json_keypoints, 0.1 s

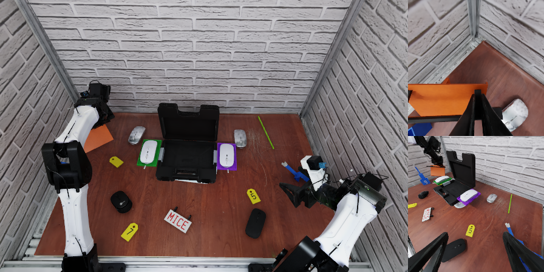R 236 -334 243, 72 56 -41, 61 -79 -1, 92. L 573 409 136, 46 41 -79, 67 -75 -1, 11. Camera -119 -43 881, 63 -1 -77, 0 -100 2
{"right": {"points": [149.6, -401.2, 292.0, 201.9, -289.7, 243.5, 270.0, -378.1, 242.2]}, "left": {"points": [518.1, 359.7, 230.4, 583.5, 397.8, 135.9, 562.6, 421.1, 136.1]}}

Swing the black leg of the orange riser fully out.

{"right": {"points": [149.6, -401.1, 292.1, 201.7, -289.5, 243.5, 270.2, -378.3, 242.3]}, "left": {"points": [519.8, 360.0, 228.3, 581.6, 402.2, 133.9, 568.3, 417.1, 133.9]}}
